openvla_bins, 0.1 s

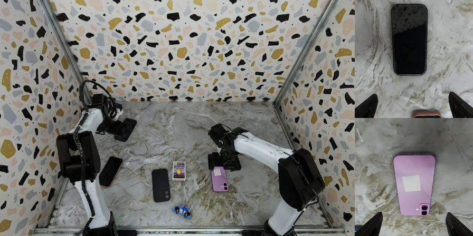R 196 229 882, -2 66 75, 100 2 0, 85. L -305 66 984, 9 38 92, 96 21 -19, 91. Camera 889, 1 -65 -76

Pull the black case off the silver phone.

128 128 128 128 128 128 236 128 128 128 128 128 128 255
